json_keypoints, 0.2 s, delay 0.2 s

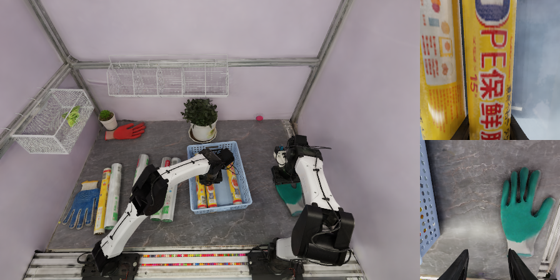R 277 -354 141, 20 3 -98, 10 -99 -1, 46. L 341 -61 26, 24 7 -97, 11 -99 -4, 38. Camera -114 -61 879, 63 -1 -77, -1 -100 0
{"right": {"points": [253.0, -356.9, 258.6, 273.3, -320.7, 141.2, 280.2, -386.7, 140.8]}, "left": {"points": [311.8, -68.7, 142.5, 343.9, -89.5, 25.1, 337.4, -31.9, 27.5]}}

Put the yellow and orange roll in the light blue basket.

{"right": {"points": [253.0, -356.9, 258.6, 273.3, -321.0, 141.2, 280.1, -386.4, 140.8]}, "left": {"points": [314.2, -49.6, 146.2, 343.7, -55.6, 29.6, 341.5, -35.7, 29.8]}}
